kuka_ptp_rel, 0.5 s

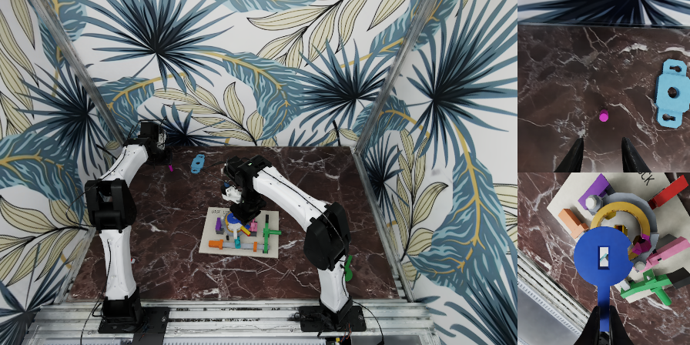R joints 42 113 107 -85 -11 -5, 256 -32 160, -14 16 -98, 71 -68 -21, 10. L joints 1 133 120 -45 -1 -2, 579 320 96, 50 3 -87, 5 -100 0, 35. Camera -113 -65 890, 62 -1 -79, -1 -100 1

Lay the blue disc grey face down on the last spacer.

R: PTP_REL {A1 -0.13, A2 0.00, A3 -2.20, A4 2.35, A5 -0.05, A6 -0.07}
R: GRIP(0.0)
L: GRIP(35.0)
